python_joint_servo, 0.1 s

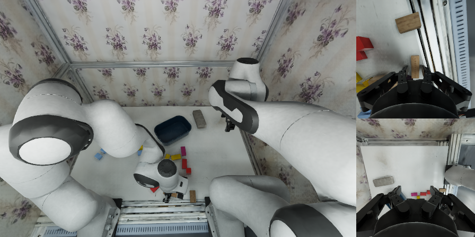R joints -1 -40 0 -154 -1 113 45, 328 -314 309, -3 -2 -100, -100 1 3, 85. L joints -31 12 -35 -162 38 169 -41, 85 -33 27, -1 0 -100, -96 28 1, 40. Camera -124 -66 895, 64 -2 -77, -2 -100 1
right.servo_j([-0.015, -0.692, 0.002, -2.685, -0.020, 1.968, 0.787])
right.gripper.move(0.085)
left.servo_j([-0.538, 0.218, -0.611, -2.820, 0.657, 2.949, -0.722])
left.gripper.move(0.040)

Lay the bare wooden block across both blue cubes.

left.servo_j([-0.594, 0.235, -0.549, -2.807, 0.720, 2.959, -0.779])
